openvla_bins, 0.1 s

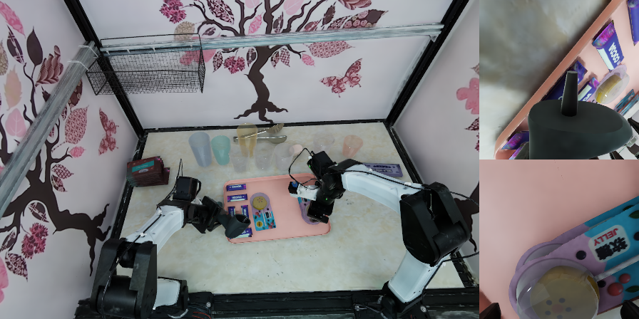R 263 168 904, -8 56 83, 37 -75 54, 89. L -61 194 888, 61 25 76, 44 -90 -6, 33. Camera 886, -5 -61 -79

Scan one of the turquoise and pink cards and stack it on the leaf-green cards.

128 128 128 128 128 128 255 128 128 128 128 128 128 0
